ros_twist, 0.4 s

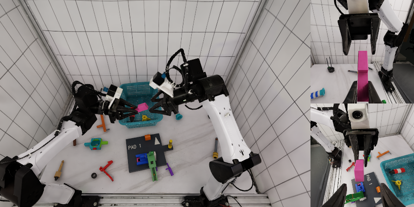R 266 -55 419, 5 87 -49, 99 -11 -10, 52. L 265 18 385, -11 -99 0, -99 11 6, 14. Camera -123 -60 886, 65 0 -76, 0 -100 0

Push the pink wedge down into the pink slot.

right_twist: {linear: {x: 0.000, y: 0.001, z: 0.001}, angular: {x: 0.00, y: 0.00, z: 0.01}}
right_gripper: {position: 0.053}
left_twist: {linear: {x: 0.000, y: 0.000, z: 0.000}, angular: {x: 0.00, y: 0.00, z: -0.01}}
left_gripper: {position: 0.000}
